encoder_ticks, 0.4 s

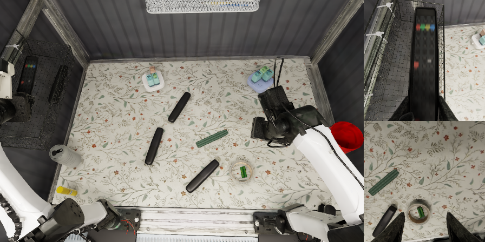R joints 18 79 73 -68 7 30, 276 -232 181, 28 -2 -96, -20 -98 -4, 55. L joints 38 82 112 -75 16 32, 291 470 392, 70 20 -69, 6 -97 -22, 35. Camera -1 -3 868, 42 7 -90, 2 -100 -6
2254,2947,2875,1278,2129,2391,55,2482,2980,3324,1192,2233,2413,35

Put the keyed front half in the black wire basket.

2259,2947,2894,1272,2187,2423,56,2490,3009,3311,1194,2163,2402,0
